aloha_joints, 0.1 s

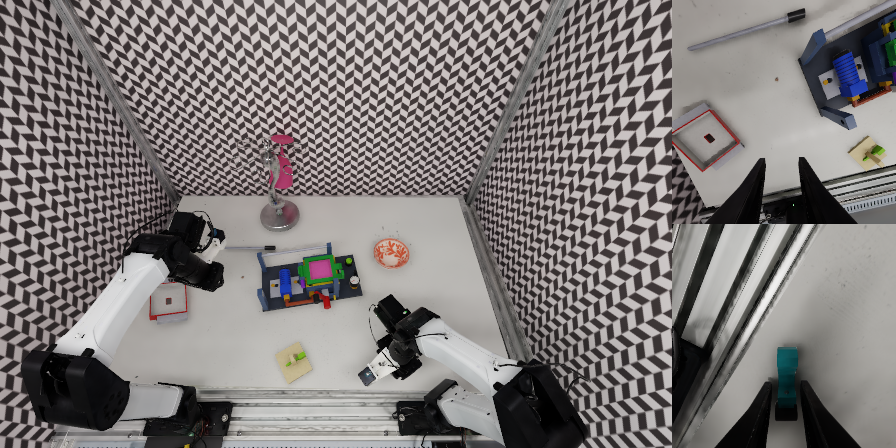R joints 33 67 30 -52 -10 -90, 114 -196 18, -8 15 -99, 84 55 2, 31. L joints -7 80 73 -68 2 8, 286 264 167, 25 -6 -97, -26 -97 0, 34. Camera -107 -60 880, 63 0 -77, 0 -100 -1
[-0.125, 1.389, 1.276, -1.186, 0.029, 0.133, 0.37, 0.579, 1.166, 0.529, -0.907, -0.168, -1.574, 0.35]

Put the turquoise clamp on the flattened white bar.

[-0.125, 1.389, 1.276, -1.186, 0.029, 0.133, 0.37, 0.589, 1.181, 0.530, -0.895, -0.163, -1.552, 0.36]
